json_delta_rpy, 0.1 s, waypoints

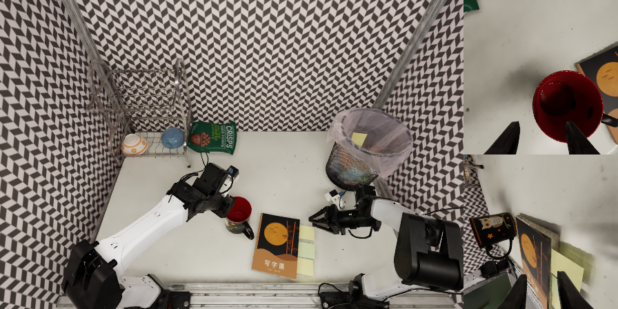R 243 -217 66, 17 80 -57, -14 -56 -82, 30. L 275 95 160, 43 -33 -84, -60 -80 1, 44. Camera -115 69 877, 63 1 -77, 0 -100 -1

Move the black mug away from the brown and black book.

{"right": {"position": {"x": 7.8, "y": 4.6, "z": -8.4}, "rotation": {"roll": -0.7, "pitch": -0.1, "yaw": 0.0}}, "left": {"position": {"x": 6.9, "y": 0.0, "z": -7.9}, "rotation": {"roll": 0.1, "pitch": -0.6, "yaw": -0.1}, "grip": 0.48}}
